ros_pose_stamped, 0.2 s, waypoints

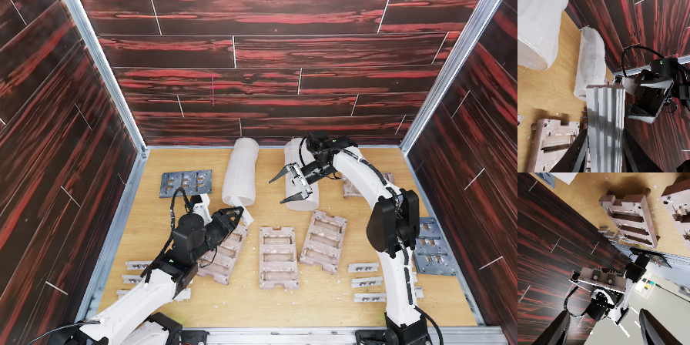R 369 -1 211, -28 87 -41, -72 -47 -51, 62. L 299 122 197, 76 -60 -26, 0 -39 92, 28. Camera -111 57 890, 63 0 -78, 0 -100 -1
right_pose: {position: {x: 0.3689, y: -0.0005, z: 0.2111}, orientation: {x: -0.793, y: 0.272, z: 0.327, w: 0.436}}
right_gripper: {position: 0.0621}
left_pose: {position: {x: 0.2989, y: 0.1220, z: 0.1975}, orientation: {x: 0.759, y: 0.228, z: 0.348, w: 0.502}}
left_gripper: {position: 0.0279}

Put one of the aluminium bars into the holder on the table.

right_pose: {position: {x: 0.3536, y: 0.0221, z: 0.2308}, orientation: {x: -0.767, y: 0.299, z: 0.353, w: 0.444}}
right_gripper: {position: 0.0616}
left_pose: {position: {x: 0.3085, y: 0.0801, z: 0.2489}, orientation: {x: 0.692, y: 0.086, z: 0.400, w: 0.594}}
left_gripper: {position: 0.0000}
